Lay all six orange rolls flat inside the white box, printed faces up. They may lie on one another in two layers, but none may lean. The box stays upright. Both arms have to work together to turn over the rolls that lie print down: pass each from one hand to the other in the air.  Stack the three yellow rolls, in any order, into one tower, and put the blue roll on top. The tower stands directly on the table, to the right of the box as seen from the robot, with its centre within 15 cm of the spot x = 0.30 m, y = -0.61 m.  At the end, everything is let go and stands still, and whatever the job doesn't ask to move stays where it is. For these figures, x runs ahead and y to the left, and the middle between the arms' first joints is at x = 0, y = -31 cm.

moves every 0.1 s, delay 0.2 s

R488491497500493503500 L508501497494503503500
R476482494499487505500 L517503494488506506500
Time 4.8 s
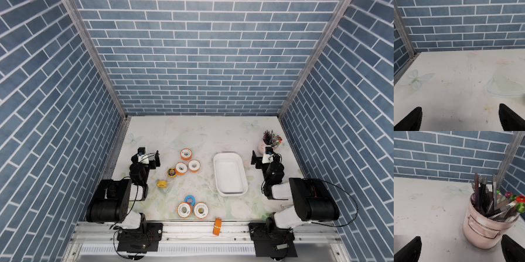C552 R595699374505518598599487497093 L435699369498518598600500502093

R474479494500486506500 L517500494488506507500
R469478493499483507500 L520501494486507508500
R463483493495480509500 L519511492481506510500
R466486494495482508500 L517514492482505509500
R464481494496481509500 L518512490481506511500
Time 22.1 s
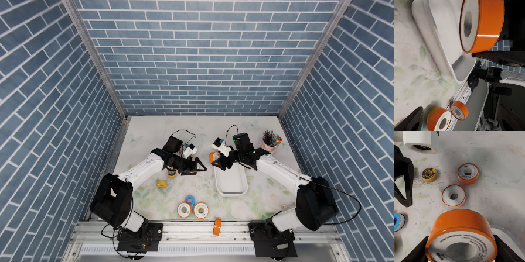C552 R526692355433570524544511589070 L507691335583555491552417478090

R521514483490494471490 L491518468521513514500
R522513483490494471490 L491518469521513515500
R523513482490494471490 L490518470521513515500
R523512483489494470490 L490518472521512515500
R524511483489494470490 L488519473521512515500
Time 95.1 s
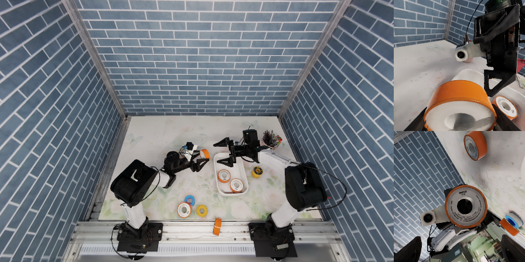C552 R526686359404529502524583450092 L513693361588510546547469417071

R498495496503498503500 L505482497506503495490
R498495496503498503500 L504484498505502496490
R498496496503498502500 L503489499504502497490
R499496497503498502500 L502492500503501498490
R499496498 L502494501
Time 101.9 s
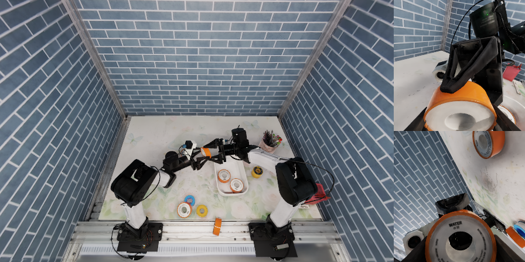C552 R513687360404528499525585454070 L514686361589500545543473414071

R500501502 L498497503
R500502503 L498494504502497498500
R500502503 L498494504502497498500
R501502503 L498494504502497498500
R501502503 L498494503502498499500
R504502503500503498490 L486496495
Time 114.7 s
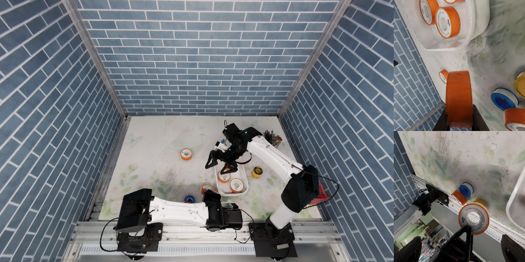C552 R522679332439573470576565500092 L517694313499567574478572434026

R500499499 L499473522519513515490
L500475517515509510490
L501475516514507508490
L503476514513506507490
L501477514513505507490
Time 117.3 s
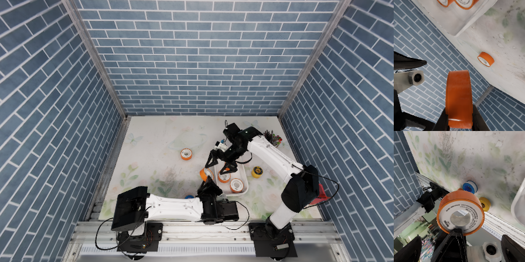C552 R522678332437571468575567499092 L515684325497540592435569468026

L500502500
L500502500
L501502499
L501502500
L501502500
L500503499
L500503499
L500503499
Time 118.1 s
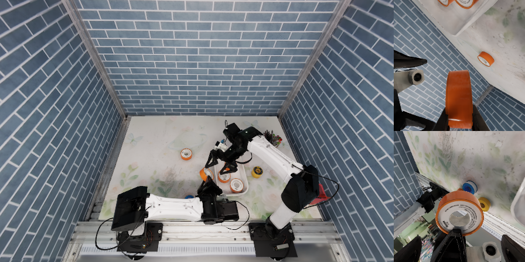C552 R522679332437571468575567499092 L515684325497540592435569468026

L500502500
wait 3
R494506498
R489511496
R486514495
R485511498502500502500
R486507500502501503500
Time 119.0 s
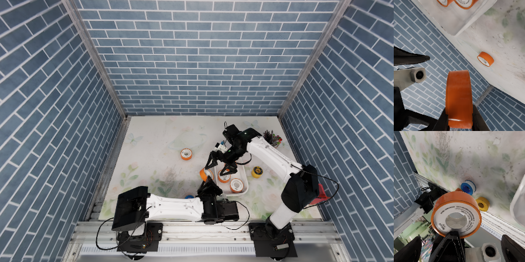C552 R521681331438571467576565498092 L515684325497540592435569468026

R488505502502501503500
R488502501502501503500
R488502500502501503500
R489501500502500503500
R490500500502500503500
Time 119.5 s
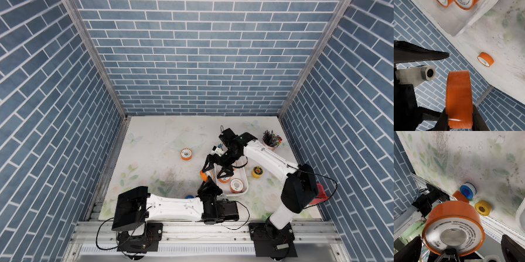C552 R519685330437571467575566497092 L515684325497540592435569468026

R490499500502500503500
R492499500
R493498500
R494497501
R494497500
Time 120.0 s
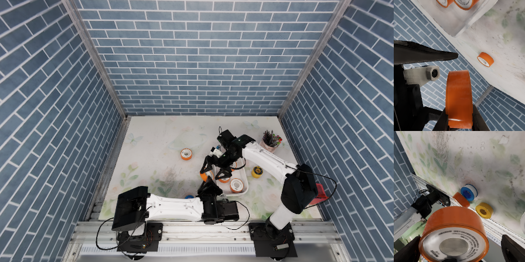C552 R517687329437570468575566497092 L515684325497540592435569468026

R495497500
R495497499
R496497499
R497497500
R498498500
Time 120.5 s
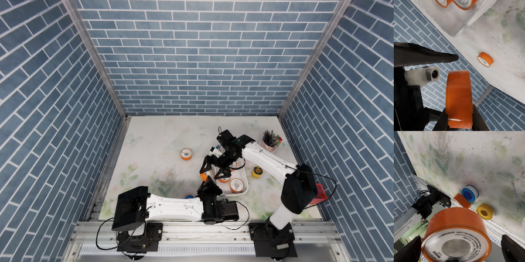C552 R516687329436570468575567498092 L515684325497540592435569468026

hold
R499499500500500501460
R499499499500500501460
R500499499500500500460
R500499499500500500460
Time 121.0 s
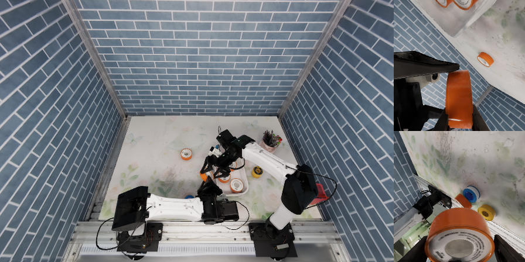C552 R515687330436570469574567498073 L515684325497540592435569468026

R500499499500500500460
R500499499500500500460
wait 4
L500500500500500500519
L500500500500500499519
L500500500500500500517
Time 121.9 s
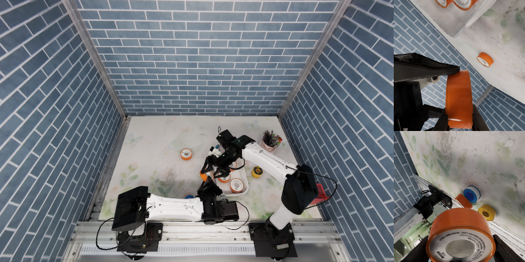C552 R515687330435570469574568498070 L515684325497540591435569468026

hold
R501503502
R501503502
R501503502 L500495488
R501503501 L500490477
R509503502501497497490 L497490469498502500500
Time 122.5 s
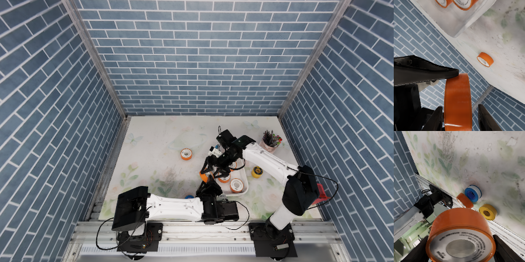C552 R515686329435569469573568499070 L515684325497540591435569467044

R518503503503494495490 L495492466497503500500
R527507504508489491490 L485503473490506502500
R532511507513486488490 L480508479484509502500
R536516505516482485490 L477512483479513501500
R538518504517481484490 L480514484477516501500
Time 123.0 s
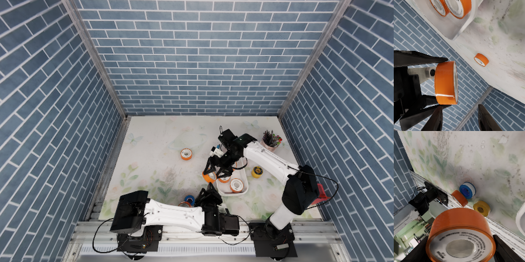C552 R519686329439573468576565505070 L514683315501544590433567468044

R539519505517480483490 L486518484476517502500
R541518506517480483490 L488521483475518503500
R541517505518479483490 L489523482475519504540
R543517505518479482490 L488522481474520503540
R544516503518479482490 L489521480474521503530
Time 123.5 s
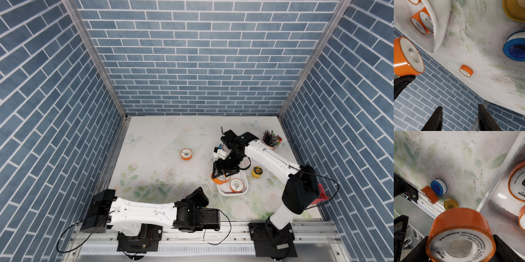C552 R531692330459586472581549533070 L503688311512566574427556462053

R544513504518479482490 L489521478474522502509
R544512505518479483490 L490521477474523502505
R543512506519479483490 L489521476474523502500
R541512507518480483490 L491518476475522501500
R536510509517482485490 L492516476477521500500
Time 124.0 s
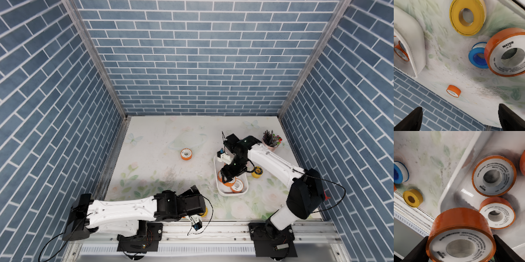C552 R544698330481596482577526559070 L494695307520585549418542461092

R530508511516484487490 L494514476480520500500
R521505510512489491490 L494512477482518500500
R514501509509492493490 L495510479484517500500
R509499509507495495490 L495508481485515500500
R507499507505497496490 L496507482487513499500
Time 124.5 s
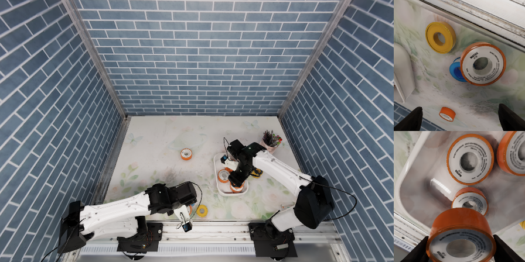C552 R555701330497600494567507574070 L489701304525594525412533466092

R507499505504497497490 L496506483488512499500
R506499504504498497490 L498505484490510499500
R505499503503498497490 L498504485490510499500
R504499503503499498490 L497504485490510499500
R503500502 L497504487491508499500
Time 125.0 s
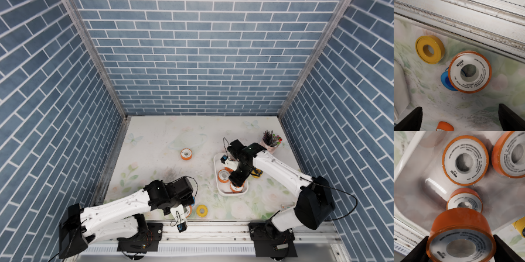C552 R556702331499600497565503576070 L487703302526596512409528470092

R502500501 L499503488493507499500
L501502488494505499500
L501501489495504499500
L501501490495504499500
L501501490495504499500
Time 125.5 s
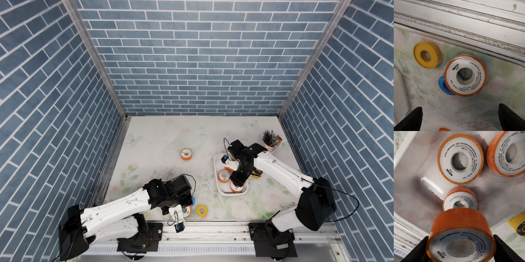C552 R557701332500600499564500577070 L486704301526596507408527473092

L501501492496503499500
L501501494497502500500
L500500497
hold
hold
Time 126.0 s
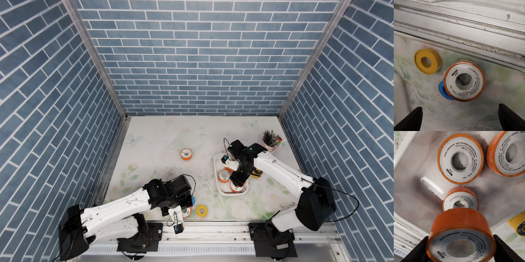C552 R557701332500600499564500577070 L486704298527596503407527475092

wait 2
L501499501
L501499501
L501499501
L501499501
L501499501
L501499501
L501499502
L501499502
L501499502
L501499501
L501498501
L501498501
R502515499499497499490 L501499502
R503530498499493499490
R505542497499490498490
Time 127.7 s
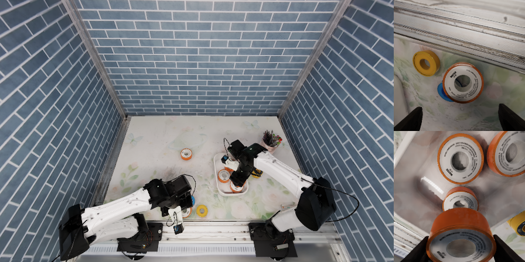C552 R557702332500600499564500577070 L486705298527596502407526475092

R502531501500492499490
R497521508501495501490
R495517512502497501490
R496514509
R499511505
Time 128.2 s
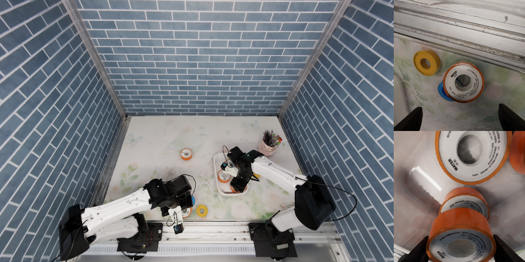C552 R559712329502600497558501581070 L486704298527596502407526475092

R500506503
R501505502
R502505501
R502505500
R502504500
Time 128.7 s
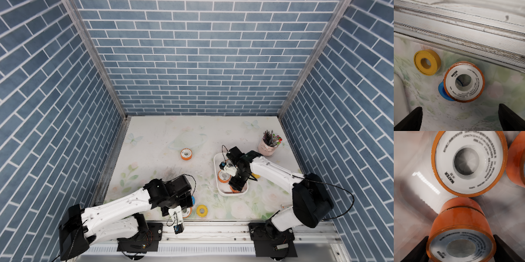C552 R557714332501600499557500582070 L486704298527596502407527475092

R502503500
R501501500500500500514
R501500500500500500510
R500500500500500500509
hold
